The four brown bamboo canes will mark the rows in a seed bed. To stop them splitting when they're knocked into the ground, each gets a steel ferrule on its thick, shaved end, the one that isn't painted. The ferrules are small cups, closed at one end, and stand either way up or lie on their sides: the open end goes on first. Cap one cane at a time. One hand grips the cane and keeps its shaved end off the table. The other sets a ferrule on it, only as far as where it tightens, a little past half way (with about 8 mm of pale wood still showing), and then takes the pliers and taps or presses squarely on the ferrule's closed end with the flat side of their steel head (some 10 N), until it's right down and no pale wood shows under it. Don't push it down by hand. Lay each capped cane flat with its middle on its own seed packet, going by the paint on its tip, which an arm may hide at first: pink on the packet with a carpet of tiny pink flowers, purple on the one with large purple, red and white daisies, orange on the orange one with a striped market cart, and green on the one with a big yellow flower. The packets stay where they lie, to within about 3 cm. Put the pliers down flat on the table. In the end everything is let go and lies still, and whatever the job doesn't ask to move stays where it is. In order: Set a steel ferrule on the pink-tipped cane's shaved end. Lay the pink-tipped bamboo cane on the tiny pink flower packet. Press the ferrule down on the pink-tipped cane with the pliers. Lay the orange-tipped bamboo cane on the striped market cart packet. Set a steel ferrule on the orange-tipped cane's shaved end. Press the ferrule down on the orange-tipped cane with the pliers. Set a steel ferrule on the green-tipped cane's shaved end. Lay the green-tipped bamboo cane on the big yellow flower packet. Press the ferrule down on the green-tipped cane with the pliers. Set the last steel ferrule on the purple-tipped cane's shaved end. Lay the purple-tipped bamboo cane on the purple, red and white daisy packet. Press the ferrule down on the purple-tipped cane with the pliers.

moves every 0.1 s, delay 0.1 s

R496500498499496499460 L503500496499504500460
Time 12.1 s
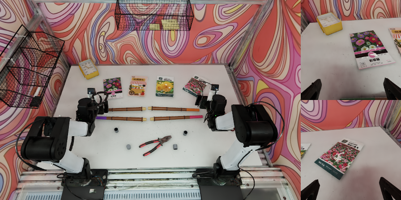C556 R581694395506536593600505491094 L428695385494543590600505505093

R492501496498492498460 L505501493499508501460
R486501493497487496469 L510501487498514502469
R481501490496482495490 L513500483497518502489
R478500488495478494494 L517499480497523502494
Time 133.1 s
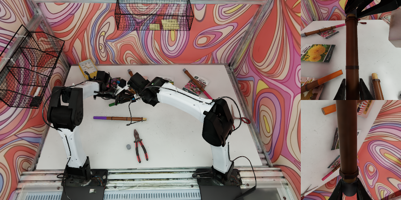C556 R509670382522569569470437572021 L482685380595531502502499400018

hold
hold
hold
hold
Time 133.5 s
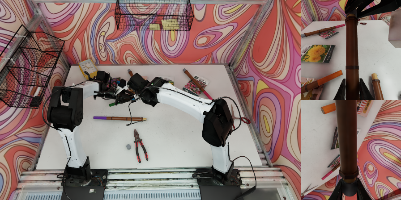C556 R509670382523568570470436571021 L482685379595530502502499400018

hold
R500499500499500500536
R500499500499500500536
R501499500499500500529
R504503498 L498501501
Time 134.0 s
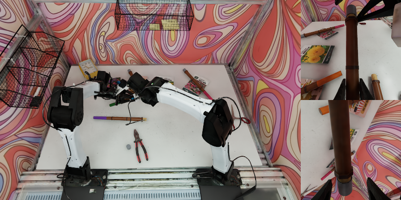C556 R508668382522567571471435570056 L482685379595530501501500400018

R507500495 L498500502
R509496492497502499500 L498500502
R513490488497504501500
R515483484497507503500
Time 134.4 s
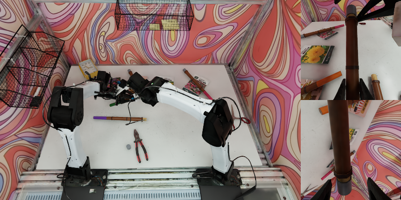C556 R509668381523568570471436571056 L482685379595530501501500400018

R510484478496511507510
R506487473495515510510
R499499470493518512506
R495514469490521511500
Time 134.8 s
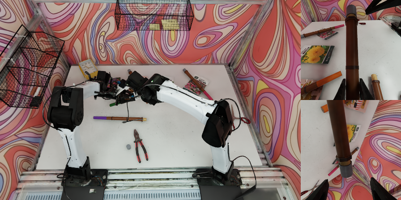C556 R509662376524571567486435574065 L482685379595530501501500400018

R493528470488522510500
R493534469487523510500
R494532468487524510500
R493526468488525512500
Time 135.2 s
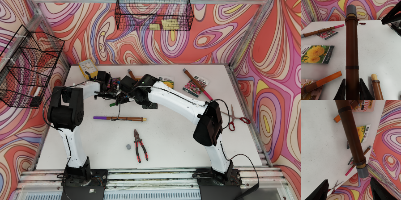C556 R505670369528579555508441580066 L482685379595530501501500400018

R491525469489525512500
R492526468488525511500
R491527468488524511500
R490527468488524511500
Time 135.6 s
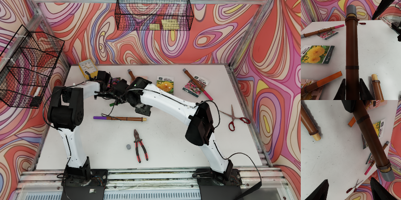C556 R500676362527586543534449579066 L483685379595530501501500400018

R490526468488524511500
R488525468488525511500
R488525469488525512500
R487525469488525512500
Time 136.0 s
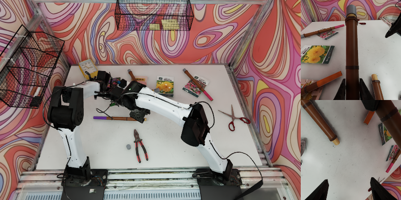C556 R495683354524592530556461573066 L483685379595530501501500400018

R487525469489524511500
R486528469489524511500
R484529469488524511500
R483529470488524512500
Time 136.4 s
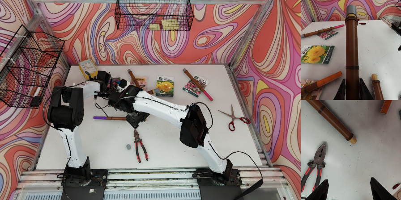C556 R490689346518597518575474561066 L483685379595530501501500400018

R482527472489525513500
R482527472489524513500
R487517479492518510500
R488513484494515510500
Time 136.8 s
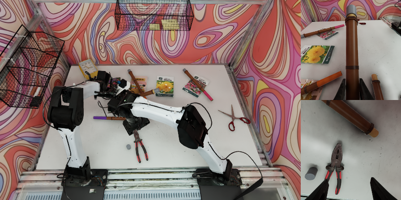C556 R486698338512599507588486545066 L483685379595530501501500400018

R490511489495513510500
R493512489495512509500
R494507491496510508500
R494501494497508508500
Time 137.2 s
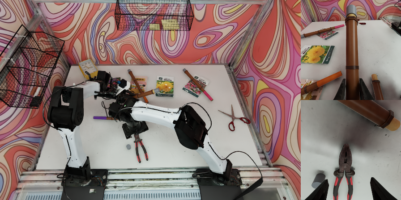C556 R484705336507600502593492535066 L483685379595530501501500400018

R496498495498505507500
R498498496498504506500
R500499496498504505500
R500500496497503504500
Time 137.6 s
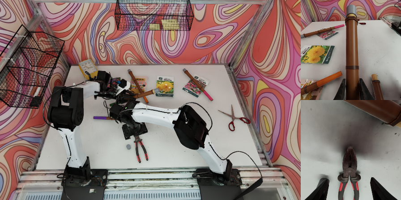C556 R482708335503600502595496530066 L483685379595530501501500400018

R501499497497503504500
R501496497498502503500
R503496497498502502500
R504494497
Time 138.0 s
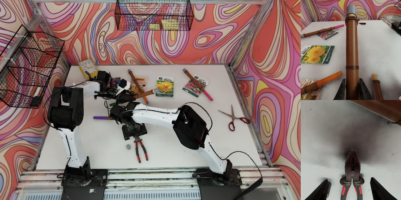C556 R481709335501600501596499529066 L483685379595530501501500400018

R505494497
R505494497
R505494497
R504493497
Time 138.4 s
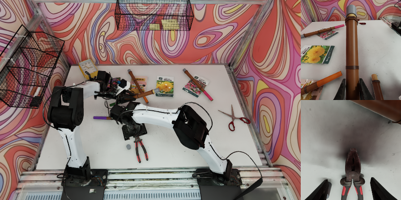C556 R482709335501600500596499528066 L483685379595530501501500400018

R503494498
R503496499
R503500499
R503502500
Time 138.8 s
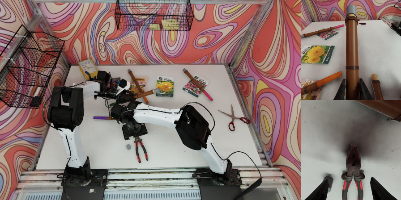C556 R482707334499600500596501528066 L483685379595530501501500400018

R503502500
R502501500
R501502500
hold
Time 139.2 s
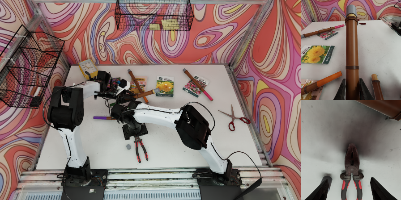C556 R482707334500600499596500528066 L483685379595530501501500400018

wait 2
R501507502500501500500
R502511504500503500500
R502514505500504500500
R499512506501504501500
R497512505501503502500
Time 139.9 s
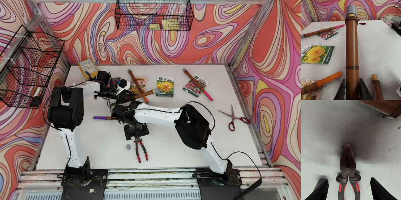C556 R484709335501600499597499525066 L483685379595530501501500400018

R496513503
R496515502
R495514503
R496515503
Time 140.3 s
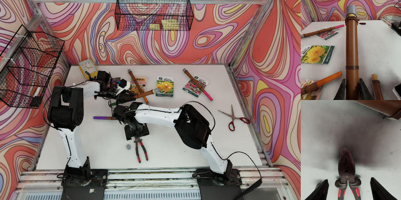C556 R484711335500600499597500524066 L483685379595530501501500400018

R496514502
R497513501
R497511501
R498511501
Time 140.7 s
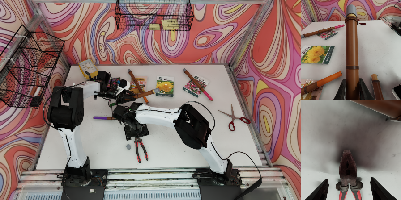C556 R483712335499600500597501524066 L483685379595530501501500400018

R499511501
R499511501
R499510500
R499508500
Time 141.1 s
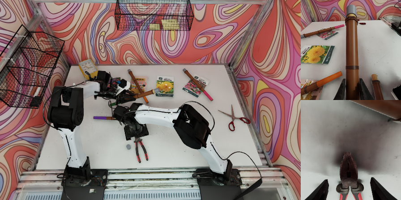C556 R483714335499600500597501524066 L483685379595530501501500400018

R500504500
hold
hold
hold
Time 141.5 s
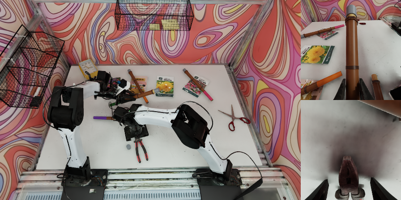C556 R483715335499600500597501524066 L483685379595530501501500400018

hold
R500499500500500500460
R500499500500500500460
R500499500500499500460
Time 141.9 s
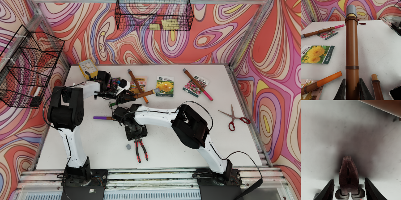C556 R483715335499600499597501524027 L483685379595530501501500400018

R500499500500500500474
R500499500500500499476
R500499500500500499476
R500499500500500499476
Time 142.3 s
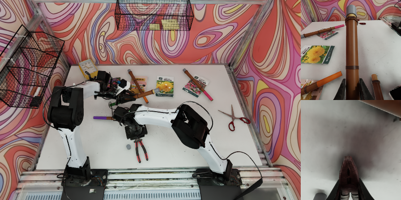C556 R483715335499600499597501524025 L483685379595530501501500400018

R500489500
R500480500
R501467500
R501457501501500501490
R508452502501499505490
